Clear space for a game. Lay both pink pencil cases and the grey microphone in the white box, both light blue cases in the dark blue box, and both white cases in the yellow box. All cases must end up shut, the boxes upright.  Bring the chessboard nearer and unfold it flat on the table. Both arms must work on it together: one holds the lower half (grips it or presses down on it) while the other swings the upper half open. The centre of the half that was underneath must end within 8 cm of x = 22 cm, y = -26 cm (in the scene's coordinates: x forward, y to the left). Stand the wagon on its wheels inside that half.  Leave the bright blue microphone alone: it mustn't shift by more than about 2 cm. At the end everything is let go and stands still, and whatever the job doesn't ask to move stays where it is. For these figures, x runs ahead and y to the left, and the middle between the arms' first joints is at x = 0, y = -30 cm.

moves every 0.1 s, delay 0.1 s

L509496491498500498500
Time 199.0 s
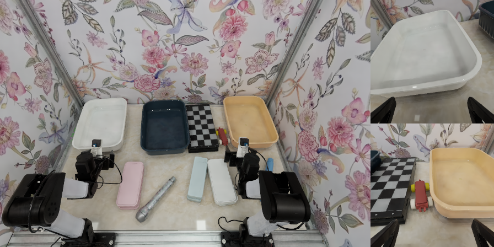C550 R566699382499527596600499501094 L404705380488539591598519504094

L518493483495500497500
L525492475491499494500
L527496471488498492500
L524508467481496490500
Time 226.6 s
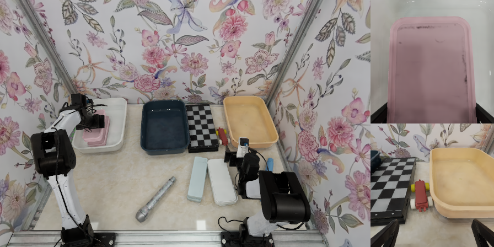C550 R566699382499527596600499501094 L385707419493588547599502512088

L501517508
L502515508
L502516506
L502518505
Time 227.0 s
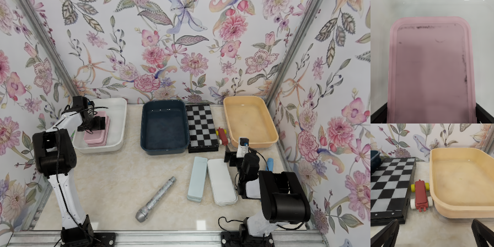C550 R566699382499527596600499501094 L385709420493588548599502512088

L502517505
L502513505
L502510505
L502508505
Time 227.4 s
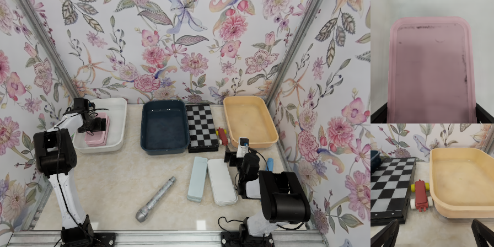C550 R566699382499527596600499501094 L385711420493588547599502512088

L502509504
L502509504
L502508503
L502506502500500499514
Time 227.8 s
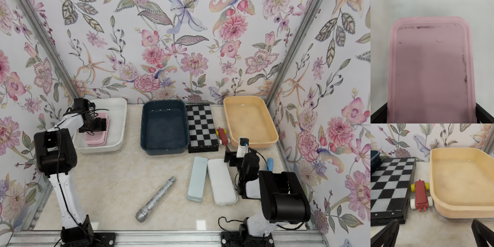C550 R566699382499527596600499501094 L385713421494588548599501511088

L501502501500500499507
L501500501500500499506
hold
hold
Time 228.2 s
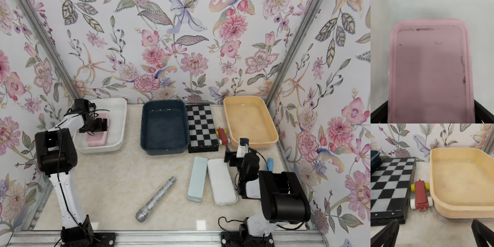C550 R566699382499527596600499501094 L386713422495587549599500511092

hold
hold
hold
hold
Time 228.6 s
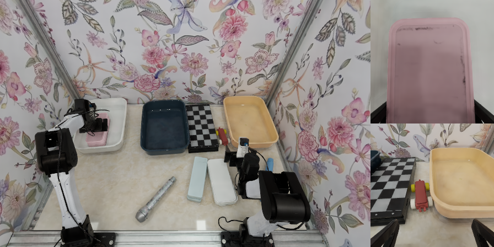C550 R566699382499527596600499501094 L386714421495587548599500510092

hold
hold
hold
L499498500
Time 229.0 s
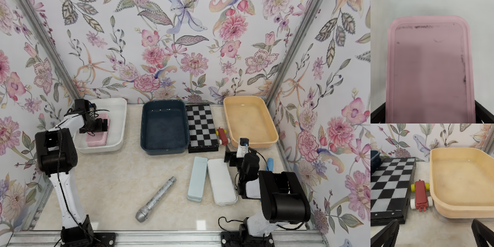C550 R566699382499527596600499501094 L386714421495588548599500510092

hold
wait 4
L501486496
L502472492
L504459490500501501500
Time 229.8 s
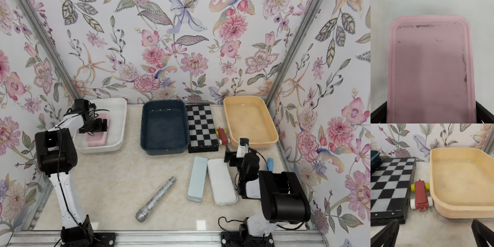C550 R566699382499527596600499501094 L386714420495589546599500511092

L507445490
L513439486503503501500
L520442480503505501500
L526455472502506501500
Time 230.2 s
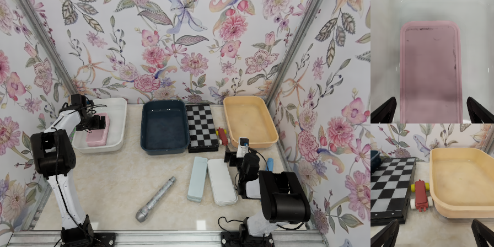C550 R566699382499527596600499501094 L387701417495589546599500511092

L533468467500508501500
L538482462498509500500
L537488463498509500500
L536490463498509500466
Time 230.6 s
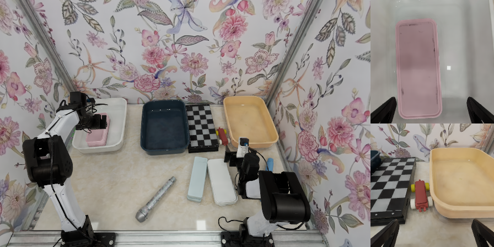C550 R566699382499527596600499501094 L396695408498589546600500504092

L535490464499510501466
L535490464500510501481
L534492464500511501500
L534494465500511501500
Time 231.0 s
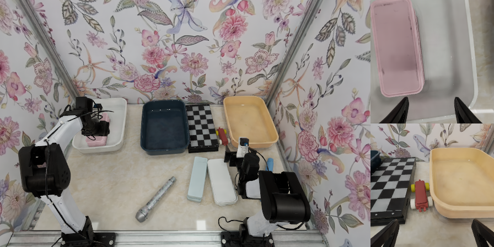C550 R566699382499527596600499501094 L406694397502590543600499496059

L533496465500511501500
L534498465500511501500
L533499465500512501500
L533499466501512501500
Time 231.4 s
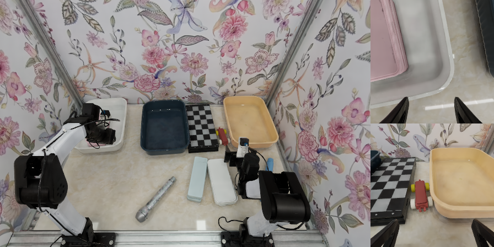C550 R566699382499527596600499501094 L416695386506591540599499486059

L532500465501512501500
L532501466501512501500
L531502467501512501500
L531503467501511501500
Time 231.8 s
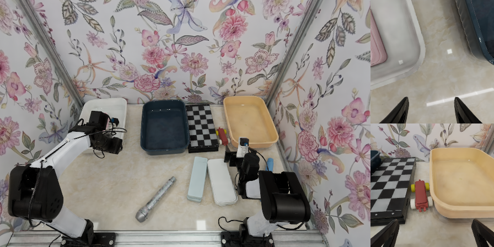C550 R566699382499527596600499501094 L426696376510592537597499475059

L530504466500511501500
L530504467501510501500
L528504467501510501500
L527505466500509501500
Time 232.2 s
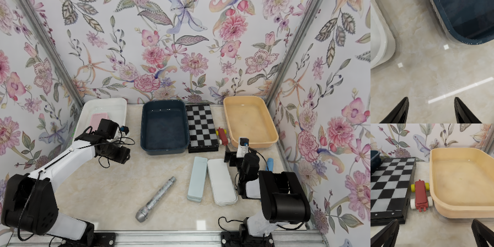C550 R566699382499527596600499501094 L436698365515593534593499462059

L527506467500508502500
L526506467500507502500
L526508465500506502500
L524508465500506502500
